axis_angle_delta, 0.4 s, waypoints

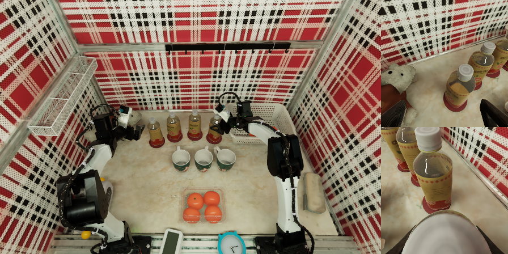R 551 -78 125, 39 77 -51, 89 -45 0, 68. L 471 317 220, 83 -36 -42, -40 -92 -1, 94. Camera -116 34 898, 64 2 -77, 1 -100 -2

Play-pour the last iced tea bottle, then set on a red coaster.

right position: 0.0 0.0 -1.0; rotation: 0.02 -0.86 0.52 0.2; gripper: 2.8
left rotation: 0.34 -0.94 -0.07 0.2; gripper: 9.4
